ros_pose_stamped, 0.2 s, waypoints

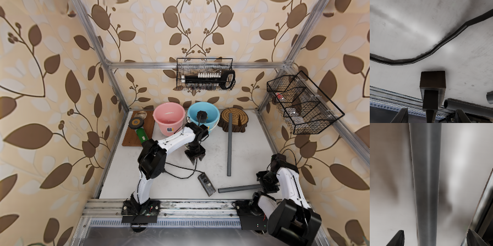R 101 -359 52, -3 1 -100, -99 -11 3, 60. L 223 1 108, -28 -15 -95, 49 -87 -1, 46. Camera -126 64 888, 63 1 -77, 0 -100 -1
right_pose: {position: {x: 0.1014, y: -0.3588, z: 0.0518}, orientation: {x: 0.746, y: -0.666, z: -0.015, w: 0.004}}
right_gripper: {position: 0.0596}
left_pose: {position: {x: 0.2233, y: 0.0014, z: 0.1085}, orientation: {x: 0.954, y: 0.253, z: -0.157, w: 0.036}}
left_gripper: {position: 0.0459}

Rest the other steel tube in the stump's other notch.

right_pose: {position: {x: 0.1094, y: -0.3628, z: 0.0278}, orientation: {x: 0.746, y: -0.666, z: -0.003, w: 0.002}}
right_gripper: {position: 0.0601}
left_pose: {position: {x: 0.2223, y: 0.0023, z: 0.1078}, orientation: {x: 0.954, y: 0.251, z: -0.158, w: 0.036}}
left_gripper: {position: 0.0463}
